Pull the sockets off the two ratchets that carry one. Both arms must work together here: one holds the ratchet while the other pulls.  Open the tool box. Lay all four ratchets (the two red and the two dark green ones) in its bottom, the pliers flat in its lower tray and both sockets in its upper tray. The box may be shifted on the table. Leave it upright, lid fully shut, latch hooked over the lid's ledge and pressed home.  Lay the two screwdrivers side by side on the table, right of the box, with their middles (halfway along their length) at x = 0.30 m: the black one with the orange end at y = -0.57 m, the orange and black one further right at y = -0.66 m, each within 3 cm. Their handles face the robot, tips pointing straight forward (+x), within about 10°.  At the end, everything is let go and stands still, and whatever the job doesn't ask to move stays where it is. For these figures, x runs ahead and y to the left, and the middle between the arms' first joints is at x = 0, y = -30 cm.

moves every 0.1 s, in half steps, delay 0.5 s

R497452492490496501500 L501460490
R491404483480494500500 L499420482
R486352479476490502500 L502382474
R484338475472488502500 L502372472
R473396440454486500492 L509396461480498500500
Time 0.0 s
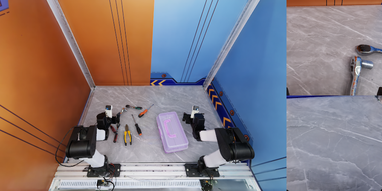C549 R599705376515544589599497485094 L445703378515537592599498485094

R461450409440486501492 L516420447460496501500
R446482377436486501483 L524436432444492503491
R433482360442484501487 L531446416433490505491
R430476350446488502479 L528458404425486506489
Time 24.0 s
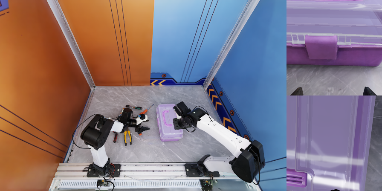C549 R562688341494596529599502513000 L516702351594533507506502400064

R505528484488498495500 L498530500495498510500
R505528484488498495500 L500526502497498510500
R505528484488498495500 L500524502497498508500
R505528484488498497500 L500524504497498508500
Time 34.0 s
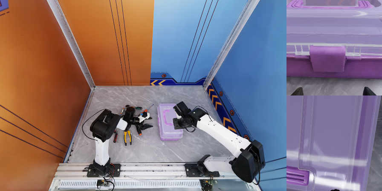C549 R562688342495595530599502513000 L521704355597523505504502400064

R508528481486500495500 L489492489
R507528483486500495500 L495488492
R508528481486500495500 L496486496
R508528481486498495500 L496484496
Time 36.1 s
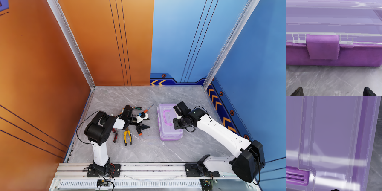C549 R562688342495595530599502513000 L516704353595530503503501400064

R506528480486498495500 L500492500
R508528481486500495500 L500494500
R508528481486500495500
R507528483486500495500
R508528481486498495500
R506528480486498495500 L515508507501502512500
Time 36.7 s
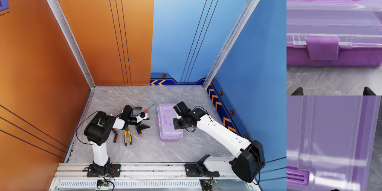C549 R562688342495595530599502513000 L515703353596529503502501400064

R506528480486498495500 L529516512502502526500
R506528480486500495500 L541526517501504536500
R507528483486500495500 L541544511498502546500
R508528481486500495500 L522552502495500540500
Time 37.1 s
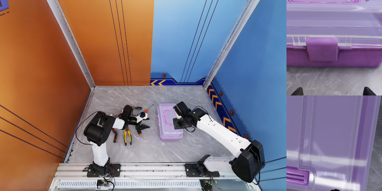C549 R562688342495595530599502513000 L515703353596529502502501400064

R508528481486498495500 L502560494491496531500
R508528481486498495500 L489562491488496523500
R508528481486498495500 L491554491489496517500
R506528480486500495500 L494544496493496513500
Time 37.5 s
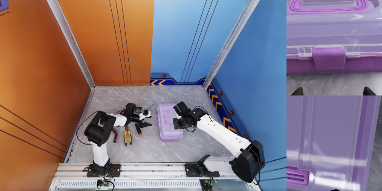C549 R562688342495595530599502513000 L520700356593536501499505400064

R506528480486500495500 L498538498495496510500
R508528481486500495500 L498536500495496510500
R508528481486498495500 L498536500495496510500
R508528481486498497500 L498536500495496510500
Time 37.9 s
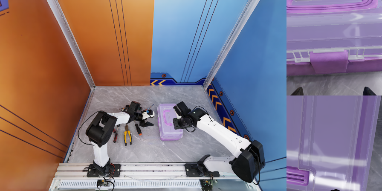C549 R562688342495595530599502513000 L523702356589545500497505400064

R508528481486498495500 L498534498495496508500
R506528480486498495500 L498534498495496508500
R506528480486498495500 L498536498495496508500
R506528480486498495500 L498534498495498508500
R506528480486500495500 L498534498495496508500
R506528480486498495500 L498534498495498508500
R508528481486500495500 L498534498495498508500
R508528481486500495500 L498534498495498508500
R508528481486500495500 L500534496495498508500
R508528481486498495500 L500534496495498508500
R508528481486498495500 L498530498495496508500
R508528481486498495500 L498524500498496506500
R506528480486500495500 L498524498498498506500
R506528480486498495500 L498522498498498506500
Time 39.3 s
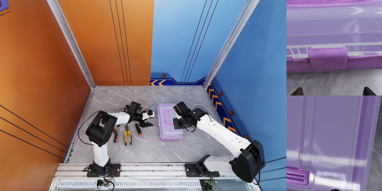C549 R562688342495595530599502513000 L522703356588547500497504400064

R508528481486500495500 L498522498496498506500
R508528481486500495500 L498522498496498506500
R508528481486500495500 L516528497496498506500
R508528481486498495500 L536532497498498506500
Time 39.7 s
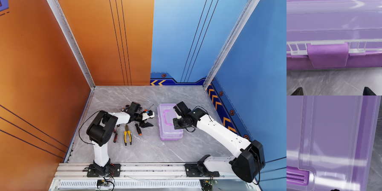C549 R562688342495595530599502513000 L522704356588547500498503400064

R508528481486498495500 L552532498498498506500
R508528481486498495500 L560526503
R506528480486500495500 L551514512
R506528480486500495500 L541508515502492500500
R506528480486498495500 L535506515500492500500
R508528481486498495500 L539506511
R508528481486498497500 L537504509
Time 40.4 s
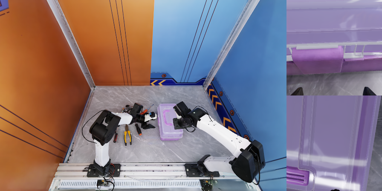C549 R562688342495595530599502513000 L527708354587549497495501400064

R506528480486500497500 L534502505
R504528480484498497500 L528500500
R504528480484498497500 L528500498504502496500
R504528480484498497500 L528500498506502496495
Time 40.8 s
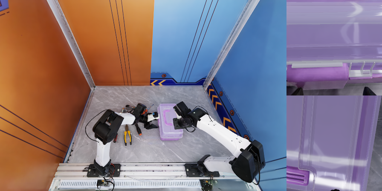C549 R562688342495595530599501513000 L531709355587550498498500400064

R504528480486498497500 L528500498506502496495
R504528480486498497500 L526500498504504496490
R504528480484498497500 L527500494504504496490
R504528480486498497500 L527498492502504496490
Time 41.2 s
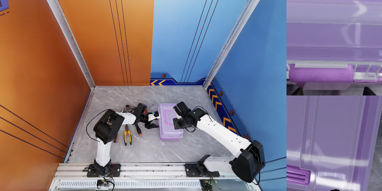C549 R562688342495595530599501513000 L532709356586551499499499400064

R504528480486498497500 L527498488500506494490
R504528480486498497500 L527498486500506494490
R504528480484498497500 L527498486500508494490
R504528480484498497500 L525498486500508494490
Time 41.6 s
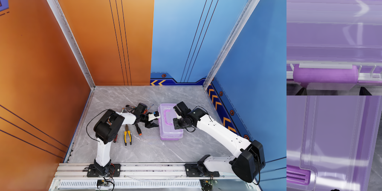C549 R562688342495595530599501513000 L532709357586552501501501400054

R502528480484498497500 L525498486500508494490
R502528480486498497500 L525498488500506494490
R502528480486498497500 L525498492502506494490
R504528480484498497500 L523498494502506494490
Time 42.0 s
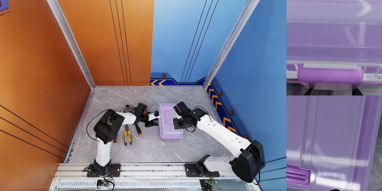C549 R562688342495595530599501513000 L532710358585552502502502400039

R504528480484498497500 L522498496504504494490
R504528480484498497500 L522498498504504494491
R502528480484498497500 L522496500504502494492
R502528480484498497500 L520498502506502495494
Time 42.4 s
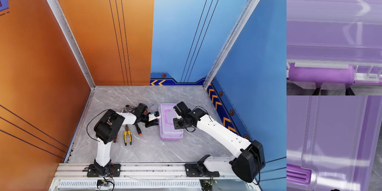C549 R562688342495595530599501513000 L532710356586552501501500400025

R502528478484498497500 L520498504506502496495
R502528480484498497500 L518498505506500496500
R502528478484498497500 L517498507506500496500
R504528480484498497500 L517498507506500496500
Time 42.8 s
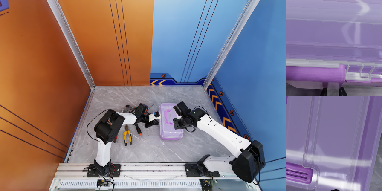C549 R562688342495595530599501513000 L533710355586551499499499400011

R504528480484498497500 L517498507506500496500
R504528480484498497500 L511498507507500511500
R502528478484498497500 L505498508508500525500
R502528478484498497500 L495498508509500537500
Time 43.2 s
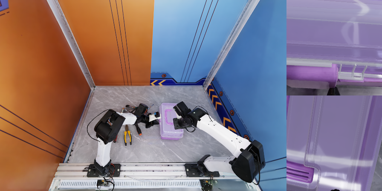C549 R562688342495595530599501513000 L533710355586551498498499400000

R502528478484498497500 L489498507510498545500
R504528478484498497500 L480498504508498547500
R504528478484498497500 L474496504508498547500
R504528478484498497500 L474488504508498531500
R502528478484498497500 L476482504505496514500
R504528478484498497500 L478484500502496494500
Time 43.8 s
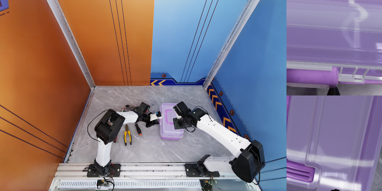C549 R562688342496595530599501513000 L533710355580560497497498400000

R504528478484498497500 L484480501502498476500
R504528478484498497500 L486484499501498462500
R502528478484498497500 L494484498498500452500
R504528478484498497500 L504480498499502444500
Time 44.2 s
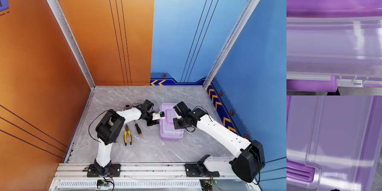C549 R562688342496595530599501513000 L533709355569572498496500400000

R504528478484498497500 L510470501501502440500
R504528478484498497500 L512470501501502440500
R502528478484498497500 L512478501500502446500
R504528478484498497500 L510488499500502456500
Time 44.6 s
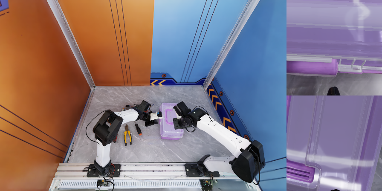C549 R562688342496595530599501513000 L530709355575566499497501400000

R504528478484498497500 L506494498499502464500
R504528478484498497500 L504494498498502474500
R502528478484498497500 L500496498498502480500
R504528478484498497500 L496502496497502488500
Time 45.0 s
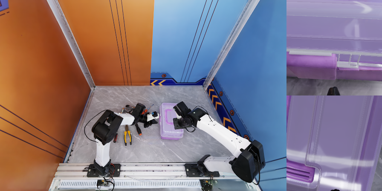C549 R562688342496595530599501513000 L531707355589545500499502400000

R504528478484498497500 L495508494495500494500
R504528478484498497500 L493512493494500498540
R502528478484498497500 L491514493492498499540
R504528478484498497500 L489518491492498501540
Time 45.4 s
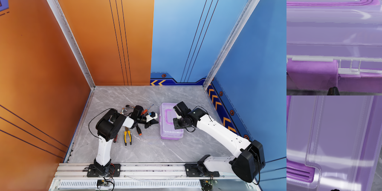C549 R562688342496595530599501513000 L533707356596530499498503400000

R504528478484498497500 L489520491492498501525
R504528478484498497500 L489520491492498501515
R504528478484498497500 L489518493492498501500
R504528478484498497500 L489520493492498501500
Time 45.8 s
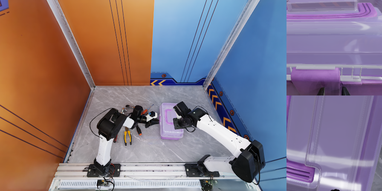C549 R562688342496595530599501513000 L534705356597525499497505400029

R504528478484498497500 L489520493492498501500
R502528478484498497500 L489520493492500501500
R502528478484498497500 L466514493492500499500
R504528478484498497500 L446506494490500497500
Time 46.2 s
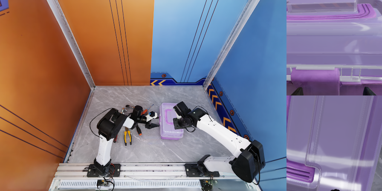C549 R562688342496595530599501513000 L534705356597525499498506400064

R504528478484498497500 L448504494492498497500
R504528478484498497500 L452494492
R504528478484498497500 L461482489
R504528478484498497500 L461476489
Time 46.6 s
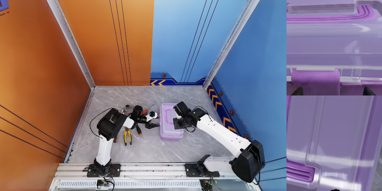C549 R562688342496595530599501513000 L533705356597524499497506400064

R504528478484498497500 L463480491
R502528478484498497500 L465492487498502504500
R502528478484498497500 L469500483495504508500
R504528478484498497500 L471502484495502510500
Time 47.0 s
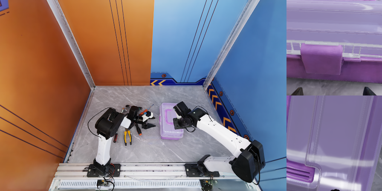C549 R562688342496595530599501513000 L526706357597524500499501400064

R504528478484498497500 L471502484495502510500
R504528478484498497500 L473500486495502510500
R504528478484498497500 L473500488495502508500
R504528478484498497500 L481498490496502506500
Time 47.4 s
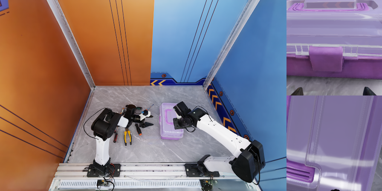C549 R562688342496595530599501513000 L523703358597522500500504400064

R504528478484498497500 L487496493
R502528478484498497500 L493494493
R502528478484498497500 L494490496
R504528478484498497500 L494488498
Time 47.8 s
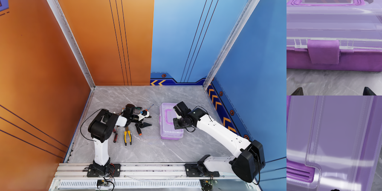C549 R562688342496595530599501513000 L519703357596527500499503400064

R504528480484498497500 L494488498
R504528478484498497500 L494486498
R504528478484498497500 L494486498
R502528478484498497500 L494486498
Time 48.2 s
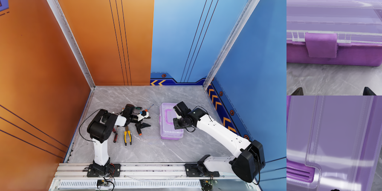C549 R562688342496595530599501513000 L517704356596530499498502400064

R504528478484498497500 L496486498
R504528478484498497500 L496488498
R504528478484498497500 L496490498
R504528478484498497500 L496492498
R502528478484498497500 L496492498
R504528478484498497500 L496492498
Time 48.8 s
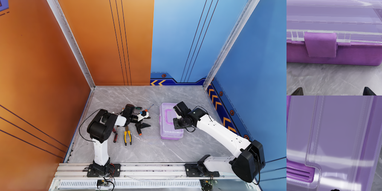C549 R562688342496595530599501513000 L517704356595530499498501400064

R504528478484498497500 L496492498
R504528478484498497500 L496492498
R502528478484498497500 L496494498
R502528478484498497500
R504528478484498497500
R504528478484498497500
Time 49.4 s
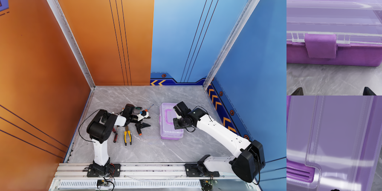C549 R562688342496595530599501513000 L517704356596530499498502400064

R504528478484498497500
R504528478484498497500 L517510507501504514500
R504528478484498497500 L535520515502506526500
R504528478484498497500 L550528522503510536500
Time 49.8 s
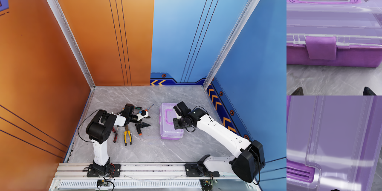C549 R562688342496595530599501513000 L517702356596529499498502400064

R504528478484498497500 L555550516500510546500
R502528478484498497500 L530570502493504542500
R502528478484498497500 L505574492487498533500
R504528478484498497500 L489566487488496525500
R504528480484498497500 L491552493491496517500
R504528478484498497500 L494544496493496513500
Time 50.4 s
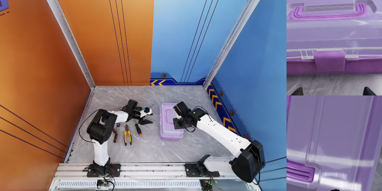C549 R562688342496595530599501513000 L523698360594535496493508401064

R502528478484498497500 L496540498495498512500
R502528478484498497500 L498538500495498510500
R504528478484498497500 L498536500495498510500
R504528478484498497500 L500536500495496510500
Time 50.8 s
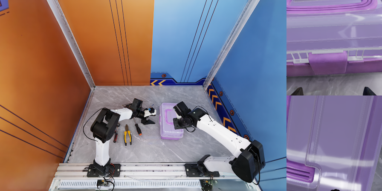C549 R562688342496595530599501513000 L526702360589545493489505401064

R504528480484498497500 L500534500495496510500
R504528478484498497500 L500534502495496510500
R504528478484498497500 L498534502495496508500
R502528478484498497500 L500534502495496508500
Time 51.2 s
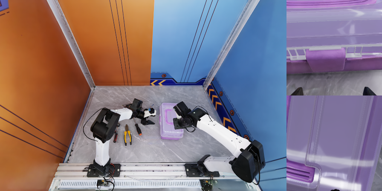C549 R562688342496595530599501513000 L526703359588546492489504401064

R504528478484498497500 L500534500495496508500
R504528478484498497500 L500534500495496508500
R504528478484498497500 L500534500495496508500
R502528478484498497500 L500534500495496508500
R502528478484498497500 L500534500495498508500
R504528478484498497500 L498530502497498508500
R504528480484498497500 L498522502498498506500
R504528478484498497500 L500512500
R504528478484498497500 L500510500
R504528478484498497500 L500510500
R504528478484498497500 L500510500
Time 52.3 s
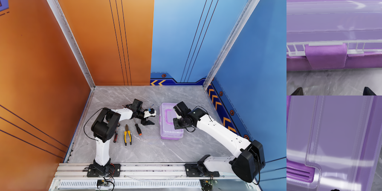C549 R562688342496595530599501513000 L525704360588548493490504401064

R502528478484498497500 L500510500
R502528478484498497500 L517522507502494506505
R504528478484498497500 L533532515503492508505
R504528480484498497500 L533532515503492508500
R504528480484498497500 L539526511504494504500
R502528478484498497500 L539512515504494502500
R502528478484498497500 L541504515504494498500
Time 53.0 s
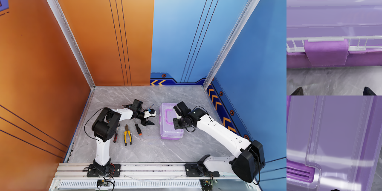C549 R562688342496595530599501513000 L525706360587549493491503400065

R502528478484498497500 L539500511
R504528480484498497500 L531498511
R504528478484498497500 L527496510
R504528478484498497500 L527494512
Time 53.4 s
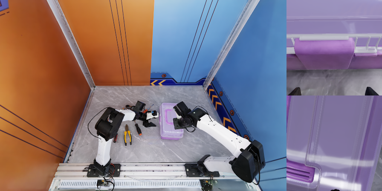C549 R562688342496595530599501513000 L529711360585552494492502400068

R504528478484498497500 L527496510
R504528478484498497500 L527496508
R504528478484498497500 L523498508
R502528478484498497500 L517498507
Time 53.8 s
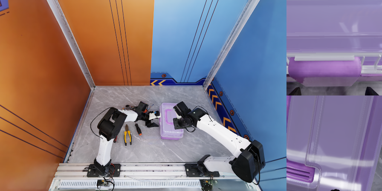C549 R562688342496595530599501513000 L534712360585552495493503400068

R504528478484498497500 L515498509
R504528478484498497500 L515498509
R504528478484498497500 L515498509
R502528478484498497500 L515498509
